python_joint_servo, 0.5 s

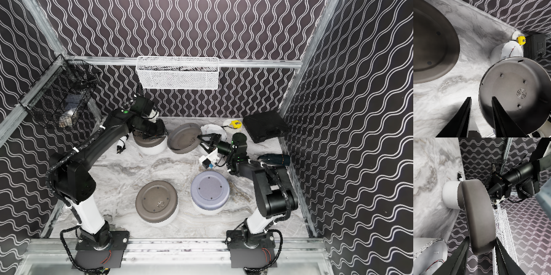R joints 11 91 40 49 -53 -96, 364 -93 220, 43 90 -2, -6 5 100, 41. L joints -25 105 100 -54 13 -35, 403 79 212, 36 -41 -84, 4 -89 45, 34. Camera -153 -94 885, 62 -3 -78, -1 -100 3
right.servo_j([0.198, 1.588, 0.690, 0.860, -0.928, -1.684])
right.gripper.move(0.041)
left.servo_j([-0.431, 1.827, 1.749, -0.945, 0.227, -0.618])
left.gripper.move(0.034)

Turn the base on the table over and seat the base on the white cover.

right.servo_j([0.129, 1.526, 0.828, 0.491, -0.959, -1.279])
right.gripper.move(0.027)
left.servo_j([-0.325, 1.628, 1.609, -1.026, 0.131, -0.351])
